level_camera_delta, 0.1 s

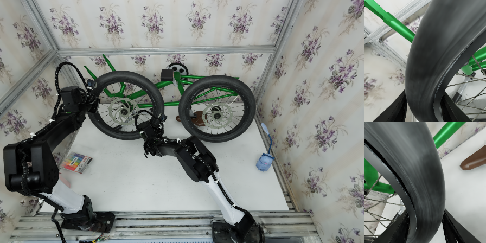R -162 741 645, -10 35 93, 81 58 -13, 57. L -444 570 674, -10 34 93, 91 42 -5, 56. Camera 840, 0 74 67, 100 0 0

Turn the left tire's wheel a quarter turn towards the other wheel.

R498489510506501505459 L500481504506501503459
